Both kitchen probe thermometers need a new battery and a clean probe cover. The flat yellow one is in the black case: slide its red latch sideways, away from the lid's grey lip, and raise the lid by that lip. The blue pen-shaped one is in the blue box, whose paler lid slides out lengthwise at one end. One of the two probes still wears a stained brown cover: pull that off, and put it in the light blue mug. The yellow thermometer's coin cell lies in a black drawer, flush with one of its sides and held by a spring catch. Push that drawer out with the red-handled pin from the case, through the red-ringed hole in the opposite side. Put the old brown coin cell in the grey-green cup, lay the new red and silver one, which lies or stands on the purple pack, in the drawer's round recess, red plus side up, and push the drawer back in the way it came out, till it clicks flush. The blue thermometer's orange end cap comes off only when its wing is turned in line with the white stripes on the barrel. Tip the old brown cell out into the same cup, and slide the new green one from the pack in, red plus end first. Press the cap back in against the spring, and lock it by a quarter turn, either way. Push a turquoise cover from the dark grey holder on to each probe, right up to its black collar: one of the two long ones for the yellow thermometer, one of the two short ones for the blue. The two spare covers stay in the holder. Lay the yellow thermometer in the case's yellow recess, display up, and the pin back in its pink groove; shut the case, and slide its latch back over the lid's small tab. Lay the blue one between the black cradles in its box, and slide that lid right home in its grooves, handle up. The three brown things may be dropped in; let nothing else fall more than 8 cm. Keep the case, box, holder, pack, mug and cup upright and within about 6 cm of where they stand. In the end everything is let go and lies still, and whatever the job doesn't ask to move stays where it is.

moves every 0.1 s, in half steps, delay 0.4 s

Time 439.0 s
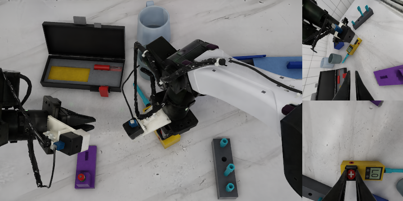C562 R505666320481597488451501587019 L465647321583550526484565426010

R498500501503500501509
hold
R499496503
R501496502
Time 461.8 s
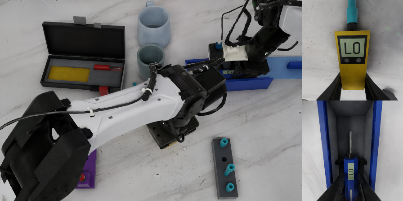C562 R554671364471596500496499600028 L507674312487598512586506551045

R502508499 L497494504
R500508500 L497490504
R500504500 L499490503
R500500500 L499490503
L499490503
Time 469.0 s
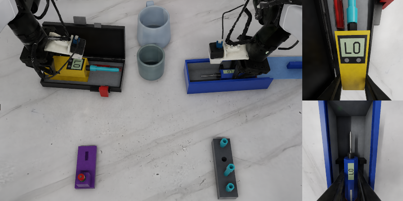C562 R554670364471596499496500600028 L429666370517598502491504400044

L499496498
L497494499
L498494501
L498494501
L498494501
L498494501
L498494501
L498494501
L498494501
L499494503
L499494503
L499494503
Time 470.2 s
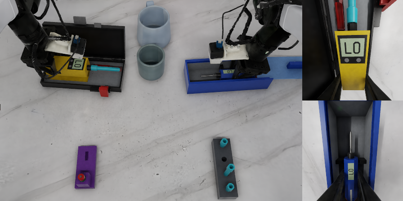C562 R554670364471596499496500600028 L429667370519598502491504400044

L499496503
R498494501499498512500 L497500504
R497488499498498523500 L496506506
R498486501499498529500 L495512507504500503500
R504490498497498530500 L494516505
R501498497497498521500 L493522503
R496504497497496512500 L493526499
R493508499499496507500 L493518499
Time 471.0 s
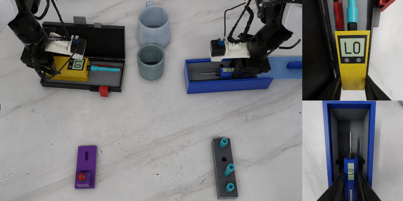C562 R554669364466594500497499600028 L429667370518598502491503400044

R493508499498498505500 L496512500
R478504500499498512500 L496506500
R464500499497498517500 L497506499
R454496497497498521500 L496504497
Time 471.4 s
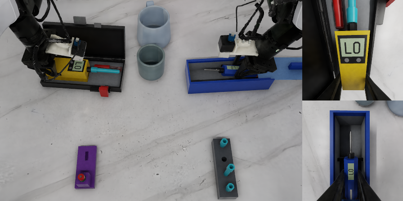C562 R555667364458591500497499600028 L429669370518598502491504400044

R450494497497500521500 L496502497
R446496495497498521500
R445496496497498521500 L498496501
R460502495496500515500 L499494503
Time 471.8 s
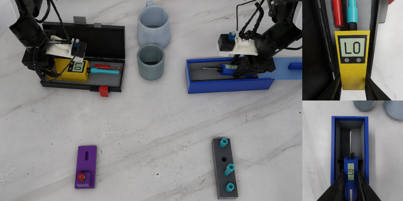C562 R553666364453588500497499600028 L429670371518598503491504400044

R475506494495500509500 L501494502
R486494494495502504500
R489484492495502503500
R489474492494502501500
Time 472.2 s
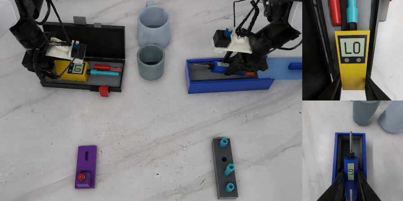C562 R546663364445583499496498600028 L428671370517598502491504400044

R490474494
R490474494
R490480489
R491478491
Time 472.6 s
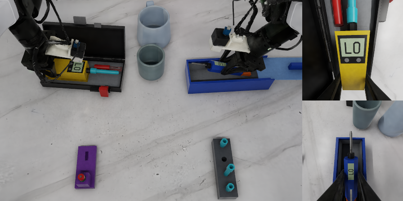C562 R545662364443582499496499600028 L428670370517598503491505401044

R491478491
R490478494
R491480491498500501500
R490486494
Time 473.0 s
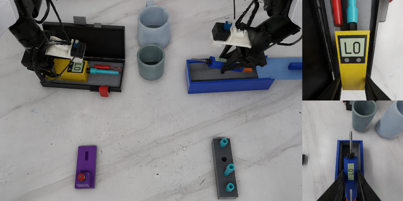C562 R545658364443582499497499600028 L428670370517598503491505401044

R491490495
R491492495
R491494495
R493496495
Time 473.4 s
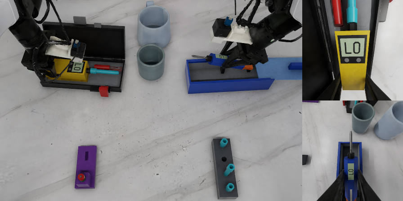C562 R544656364443582499497499600028 L428670370517598503491505401044

R493498495
R493498495
R493498495
R496498495
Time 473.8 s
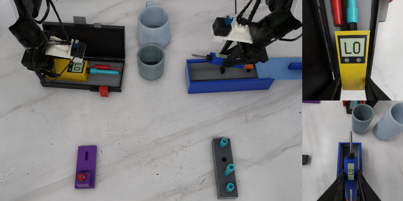C562 R544655364443582499497499600028 L428670370517598503491505401044

R498498496
hold
hold
hold
hold
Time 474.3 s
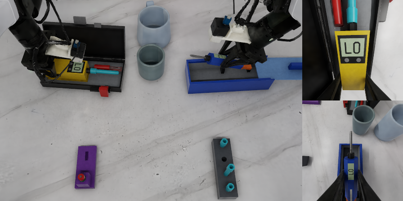C562 R543655364443582498496500600028 L428670370517598503491505401044

R501504497
hold
hold
hold
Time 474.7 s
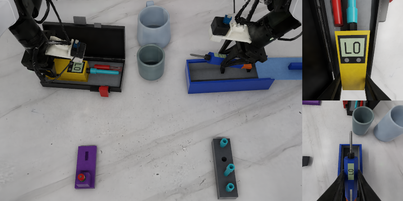C562 R543654364442582498497499600028 L428670370517598503491505401044

hold
L502504499
L504508498
L504512498497500499500
L502512499
L503512501498498501500
L503516501
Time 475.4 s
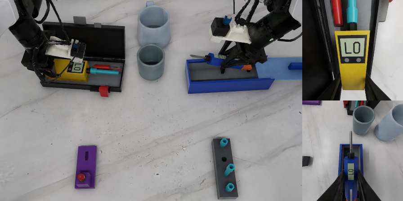C562 R543655363442582498497500600028 L428670370517598503491505401044

L501516502
L500516500
L500514500
L501514502
L501512502
L501512502
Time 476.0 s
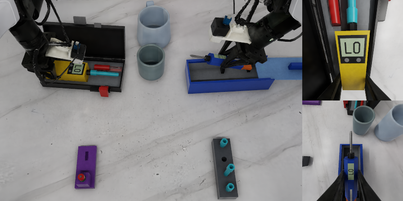C562 R543655363442582498497500600028 L428671370517598502491504400044

L501512502
L500512500
L500512500
L500512500
L500510500
L500510500
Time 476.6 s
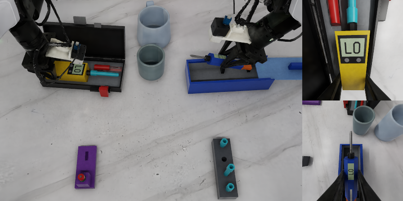C562 R543655363442582498497500600028 L428671369517598502492504400044

L500510500
L500508500
L500508500
L500508500
L500508500
L500508500
L500504500
L501500502
L500500504
L501500506
L501500506
L501500506
L501502506
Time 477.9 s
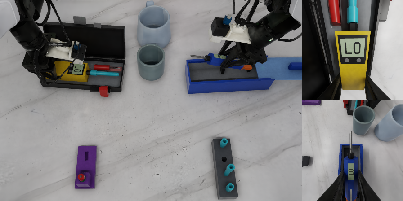C562 R543655363442582498497500600028 L428671369517599502492503400044

L501504506
L501506506
L500508504
L500508504
